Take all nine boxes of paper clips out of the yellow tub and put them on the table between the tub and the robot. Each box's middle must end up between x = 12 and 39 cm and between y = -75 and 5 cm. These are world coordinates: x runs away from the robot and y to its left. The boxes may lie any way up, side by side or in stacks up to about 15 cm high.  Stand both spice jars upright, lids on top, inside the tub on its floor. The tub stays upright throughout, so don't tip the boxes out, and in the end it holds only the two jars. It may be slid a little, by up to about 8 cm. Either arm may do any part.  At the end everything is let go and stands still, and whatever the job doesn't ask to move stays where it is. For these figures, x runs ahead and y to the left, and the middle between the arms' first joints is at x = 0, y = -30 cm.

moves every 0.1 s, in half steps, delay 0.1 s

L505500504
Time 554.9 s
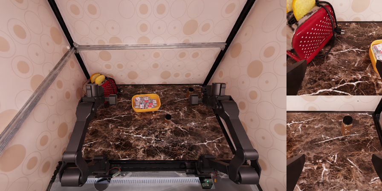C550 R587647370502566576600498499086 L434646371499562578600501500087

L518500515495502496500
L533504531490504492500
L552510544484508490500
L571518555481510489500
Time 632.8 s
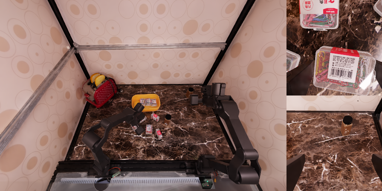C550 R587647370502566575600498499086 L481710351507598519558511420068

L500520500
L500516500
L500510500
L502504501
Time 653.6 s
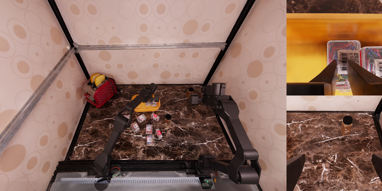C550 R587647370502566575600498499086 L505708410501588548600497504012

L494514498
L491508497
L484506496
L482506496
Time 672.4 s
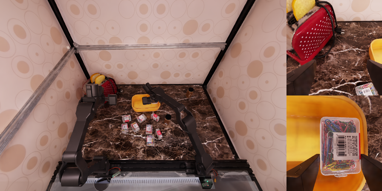C550 R519696399511589545599484507047 L434646371499562578600502500063

R501486492
R501494498
hold
hold
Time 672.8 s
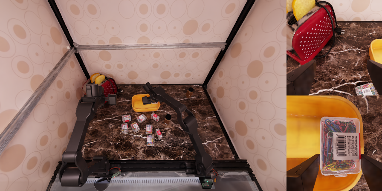C550 R520694398511588546599484506047 L434646371499562578600502500063

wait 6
R506500500500502500490
R529496502502506501490
R556498499500512500490
R584498496497518501490
R606500489496522501490
R621502478496524501490
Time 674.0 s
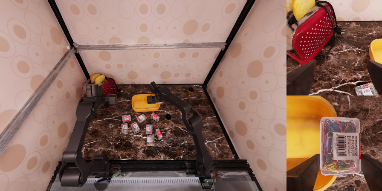C550 R535693397516589543599485495047 L434646371499562578600502500063

R632506464496526499490
R635512451496528501490
R634514440496530501490
R627520431497530501490
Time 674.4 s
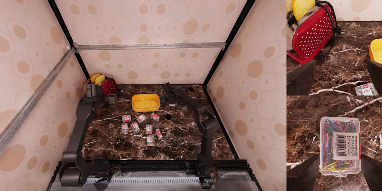C550 R562694388524590537596484477047 L434646371499562578600502500063

R617526423497528501490
R603528420496526501490
R587526425496524501490
R566524434497520501490
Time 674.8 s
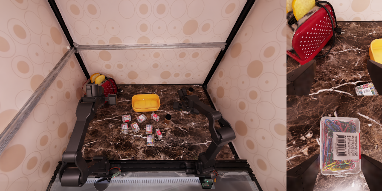C550 R583698372530591530590484459047 L434646371499562578600502500063

R546520449499514502490
R526512469500508500490
R509506486
hold
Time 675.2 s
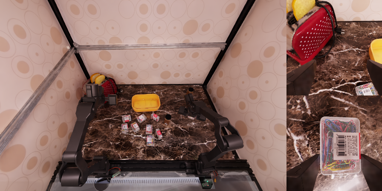C550 R589700365531591528587484454047 L434646371499562578600502500063

hold
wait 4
R500512500
R500524500
R500532500
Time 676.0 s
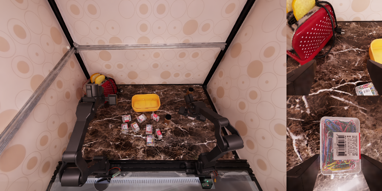C550 R589702365531591528587484454047 L434646371499562578600502500063

R500530500
R500530500
R499530502
R500528500
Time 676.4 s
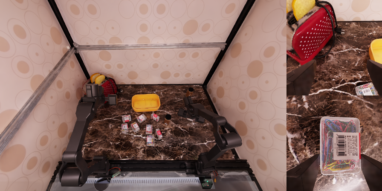C550 R589708365531591528587484454047 L434646371499562578600502500063

R500522500
R500520500
R499520502
R500516500
